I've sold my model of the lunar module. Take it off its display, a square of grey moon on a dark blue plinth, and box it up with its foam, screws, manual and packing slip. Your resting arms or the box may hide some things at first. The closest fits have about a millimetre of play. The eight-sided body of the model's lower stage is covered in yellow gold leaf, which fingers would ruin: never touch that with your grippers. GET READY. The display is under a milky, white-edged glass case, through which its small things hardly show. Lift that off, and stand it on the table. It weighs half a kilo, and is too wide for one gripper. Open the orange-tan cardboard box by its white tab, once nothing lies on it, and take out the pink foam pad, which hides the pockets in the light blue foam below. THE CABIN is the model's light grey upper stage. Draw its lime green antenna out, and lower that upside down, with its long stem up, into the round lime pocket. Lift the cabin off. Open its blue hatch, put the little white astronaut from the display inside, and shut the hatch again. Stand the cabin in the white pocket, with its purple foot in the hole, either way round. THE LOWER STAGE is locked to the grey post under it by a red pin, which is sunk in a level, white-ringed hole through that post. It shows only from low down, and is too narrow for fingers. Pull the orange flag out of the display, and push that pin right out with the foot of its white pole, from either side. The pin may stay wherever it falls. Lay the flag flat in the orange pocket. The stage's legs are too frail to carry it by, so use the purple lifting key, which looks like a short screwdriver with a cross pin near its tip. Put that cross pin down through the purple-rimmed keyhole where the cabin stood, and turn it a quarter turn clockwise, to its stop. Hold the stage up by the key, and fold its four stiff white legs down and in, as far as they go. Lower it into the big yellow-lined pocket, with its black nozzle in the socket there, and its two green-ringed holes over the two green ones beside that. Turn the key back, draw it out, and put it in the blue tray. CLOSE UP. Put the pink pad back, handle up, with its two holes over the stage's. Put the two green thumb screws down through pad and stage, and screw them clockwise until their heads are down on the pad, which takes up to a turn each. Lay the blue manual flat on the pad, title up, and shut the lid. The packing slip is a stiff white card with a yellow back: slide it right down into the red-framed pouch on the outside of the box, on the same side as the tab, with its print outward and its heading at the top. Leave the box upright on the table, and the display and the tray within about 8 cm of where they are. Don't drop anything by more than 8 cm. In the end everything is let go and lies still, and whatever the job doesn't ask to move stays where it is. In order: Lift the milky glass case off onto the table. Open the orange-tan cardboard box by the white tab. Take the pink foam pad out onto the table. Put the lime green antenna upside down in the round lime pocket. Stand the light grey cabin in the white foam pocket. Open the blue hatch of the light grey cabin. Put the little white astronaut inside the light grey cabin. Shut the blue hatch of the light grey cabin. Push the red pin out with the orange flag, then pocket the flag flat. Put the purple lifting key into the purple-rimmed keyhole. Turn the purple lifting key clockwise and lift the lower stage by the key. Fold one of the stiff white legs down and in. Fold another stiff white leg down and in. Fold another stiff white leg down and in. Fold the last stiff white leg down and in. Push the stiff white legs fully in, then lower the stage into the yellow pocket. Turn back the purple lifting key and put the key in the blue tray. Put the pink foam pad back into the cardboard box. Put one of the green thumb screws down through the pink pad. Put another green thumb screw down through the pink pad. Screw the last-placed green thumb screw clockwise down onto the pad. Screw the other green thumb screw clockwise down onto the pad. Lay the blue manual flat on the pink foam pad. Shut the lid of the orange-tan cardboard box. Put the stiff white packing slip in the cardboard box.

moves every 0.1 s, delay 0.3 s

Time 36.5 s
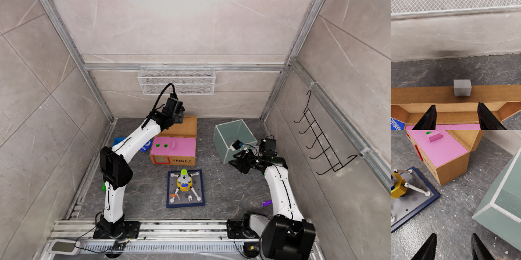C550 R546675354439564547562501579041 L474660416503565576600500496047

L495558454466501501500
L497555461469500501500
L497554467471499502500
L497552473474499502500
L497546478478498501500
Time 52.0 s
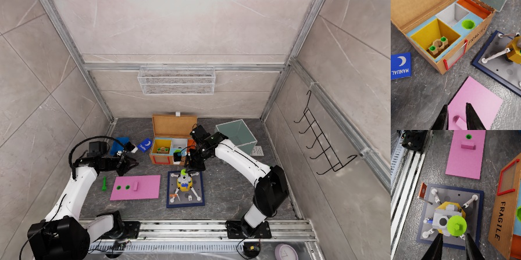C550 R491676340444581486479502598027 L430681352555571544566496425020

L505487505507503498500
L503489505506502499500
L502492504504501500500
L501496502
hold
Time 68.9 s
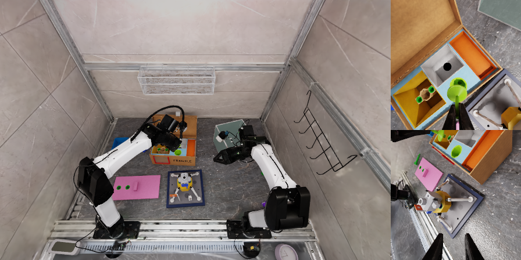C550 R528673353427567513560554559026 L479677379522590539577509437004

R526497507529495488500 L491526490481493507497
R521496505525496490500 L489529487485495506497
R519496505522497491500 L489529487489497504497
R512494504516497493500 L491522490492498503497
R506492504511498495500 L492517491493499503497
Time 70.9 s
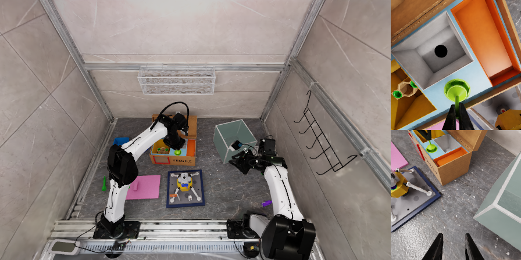C550 R546676354439565546561501580026 L478692380508599511585499447004

L501501501
L501503501
L501506501
L501508501
L501508501
L502507502
L501507502
L501506502
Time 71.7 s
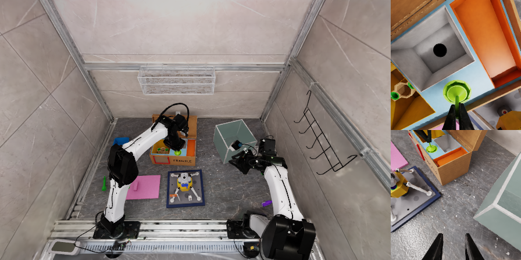C550 R546676354439565546561501580026 L478694380508599510585499447004

L501504502
L501504502
L501504501
L501504501
L501504502
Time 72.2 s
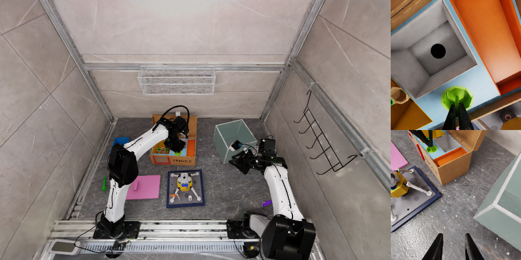C550 R546676354439565546561501580026 L478698380507599510585499447004

L501503502
L501503501
L501503501
L501504501
L501503501
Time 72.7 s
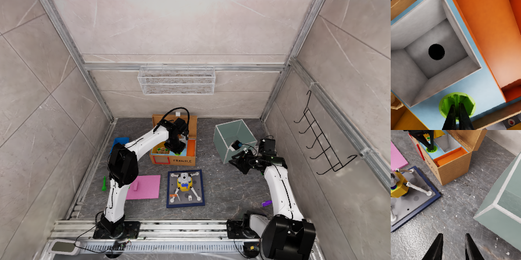C550 R546676354439565546561501580026 L478701380507599510585499447004

L501503501
L501503501
L500503501
L500503501
L500500500500500500497
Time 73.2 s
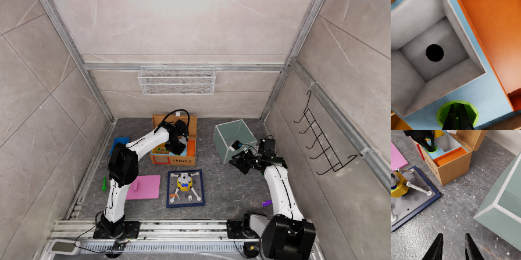C550 R546676354439565545561501580026 L478704380508599510585499447004

hold
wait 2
L500500500500500500514
L500500500500500500507
hold
hold
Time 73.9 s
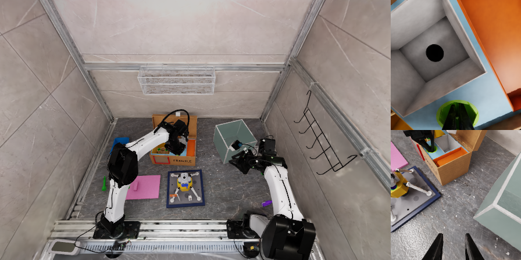C550 R546676354439565546561501580026 L478704380508599510585499447005

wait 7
L499493499
L499485498
L499478497
L499473497
L503474488502507497505
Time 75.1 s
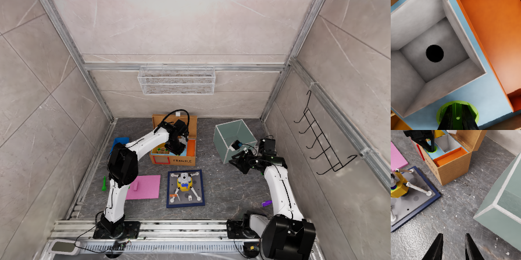C550 R546676354439565546561501580026 L478704380508599510585499447011

L507473479502512495505
L512470464504522491528
L517465455506528488525
L523462445507535485512
L528462445510538482500
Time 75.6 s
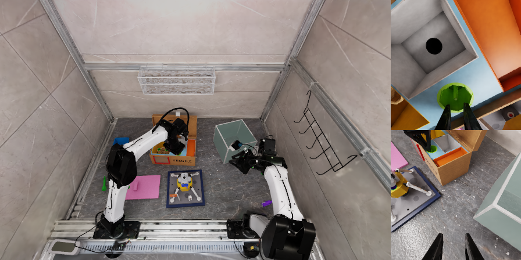C550 R546676354439565546561501580026 L477699377508599508582498443021

L527463449512538480500
L526463452514537479500
L525467458514534480500
L523472461513532481500
L520480466511528484500
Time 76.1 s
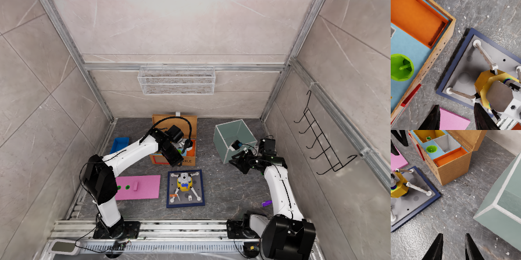C550 R546676354439565546561501580026 L482689355526597506553491416040

L517486470510524486500
L515488474509521488500
L513489477508518488500
L512487485507513490500
L510487491506509491500
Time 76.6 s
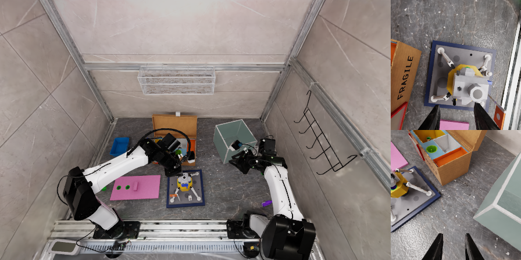C550 R546676354439565546561501580026 L486684340541591503521494402040

L510487496505506492500
L508488496504504493500
L507489496503504494500
L506489496503503494500
L506490496503503495500
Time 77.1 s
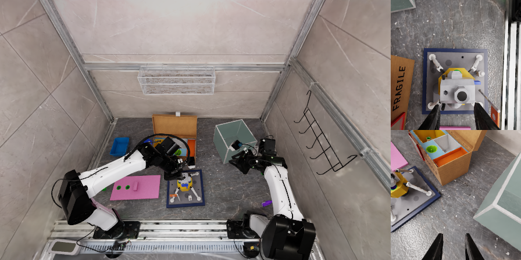C550 R546676354439565546561501580026 L488684336546589502510497401040

L504493497502502497500
L503497499
hold
hold
hold
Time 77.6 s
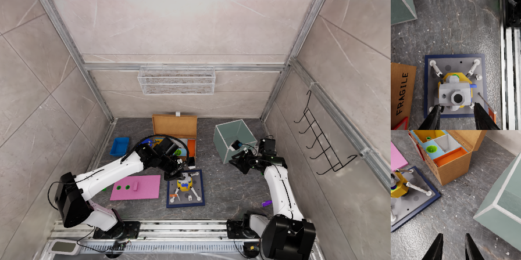C550 R546676354439565546561501580026 L489681335550586503507499400040

L501507501
L502512501
L502512500
L503513500500500500500
L504513501
L503514501
L502510502
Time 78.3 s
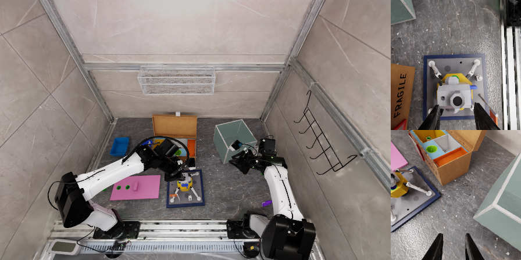C550 R546676354439565546561501580026 L490683335551586503507499400040

L503509502500500500494
L503511502500500500494
L503514501
L502514500
L502511501
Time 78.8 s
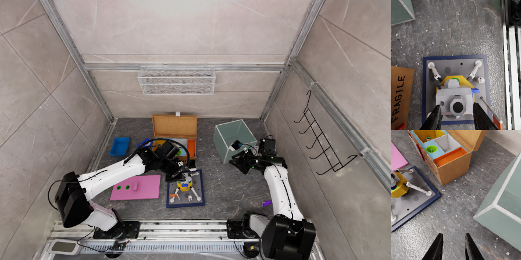C550 R546676354439565546561501580026 L491685335552585504506501400036

L502509501
L501508501
L501508500
L500508500
L500508499
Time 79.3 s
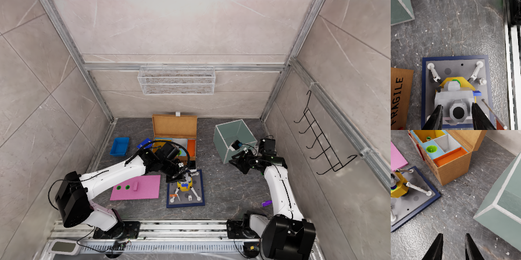C550 R546676354439565546561501580026 L491687335552585504506501400034

L500507499
L500504499
hold
hold
hold
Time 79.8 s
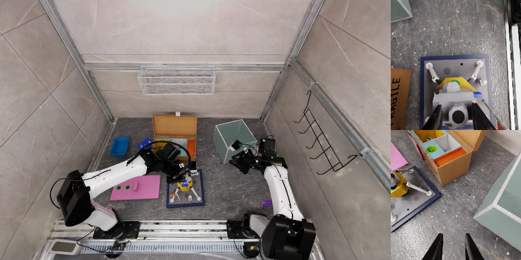C550 R546676354439565546561501580026 L491689335551586503506500400034

L499500501500499500466
L499500501500499500466
L499500501500499500482
L499500501500499500482
L499500501500499500482
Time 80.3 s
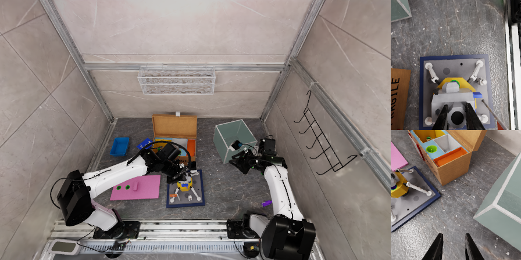C550 R546676354439565546561501580026 L491689335551586503506500400019

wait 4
R496488504502499503500 L499493500
R493476508505499505500 L499486500
R488460513508497509500 L500479500
R482450514509495513500 L499473500
R478441515511493516500 L501469501
R476437514511491517500 L501468502500499499490
R477434512512490517500 L504469506497494495490
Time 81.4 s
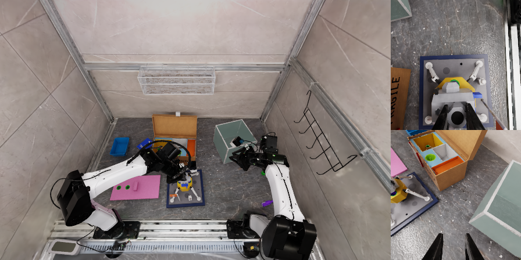C550 R545668357437560549561498579026 L491688335551586503506499400019

R479433510512490517500 L508470510494489492490
R480439507511490516500 L514468514489483487490
R480446505509489514500 L518462521485478482490
R480456505507489512500 L524456528482474477490
R481462505506489510500 L528452532480472474490
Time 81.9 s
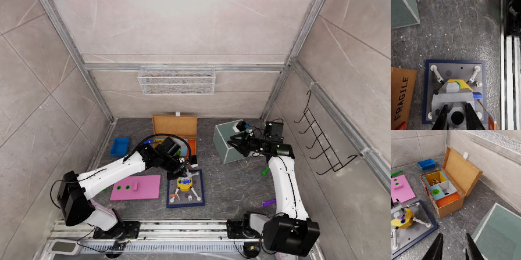C550 R540645363425541552555496583026 L493680336553585504513496401019

R482470504505490508500 L531448533478473472490
R484473503505491507500 L532445535476474471490
R488482501504493505500 L532442537475475470490
R492488499503495504500 L531440538474477469490
R494493498502496503500 L531439538474479468490
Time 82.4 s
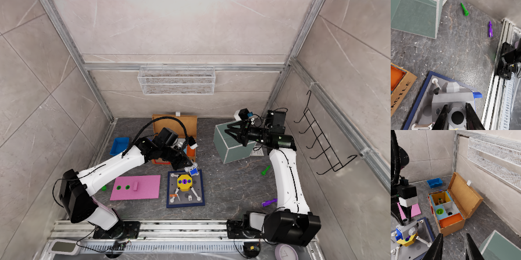C550 R534630366416528546547494588026 L499668347569572507542467415019

R495495499501497502500 L530437539473481468490
R495495499501497502500 L528438538475484469490
R495496499501497502500 L525438536477486470490
R496497499 L520444531481490474490
R498497500 L517448526484493477490
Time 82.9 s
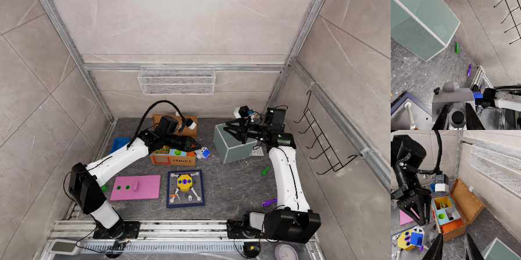C550 R533627366414525544544494590026 L509654361586550511548428449019

R499499500 L513453522488495480490
L510457519491496482490
L507464513496498487490
L504470509500499490490
L502474506503500493490
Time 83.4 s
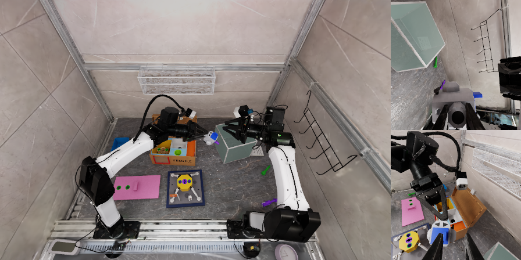C550 R532626366412523542542494591026 L516642372594531513533408478019

L501477505505500494490
L501478505506501495490
L500479505506501495490
L500481504506501496490
L500489502504500497490
